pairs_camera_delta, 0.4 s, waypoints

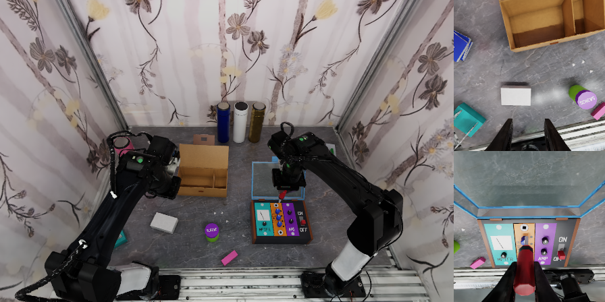R 200 139 797, -1 64 77, 100 2 0, 20. L -191 134 749, 5 41 91, 97 21 -14, 35. Camera 882, 1 -62 -78

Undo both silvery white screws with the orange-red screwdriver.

R: position x=+1 y=+3 z=+6 rotation rx=+0.3 ry=+0.4 rz=+0.5 grip=-12 | L: position x=-1 y=+0 z=+0 rotation rx=-0.3 ry=-0.1 rz=-0.4 grip=+1
